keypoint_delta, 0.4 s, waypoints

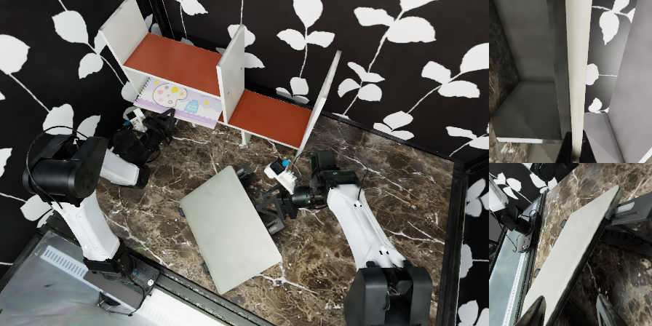R 53 662 171, -88 48 -2, 32 61 73, 48. L -231 656 459, 48 0 88, 0 -100 0, 6. Camera 783, 0 92 40, 100 0 0

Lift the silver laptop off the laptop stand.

R510518499488463512493496487 L464453409507490493507478496
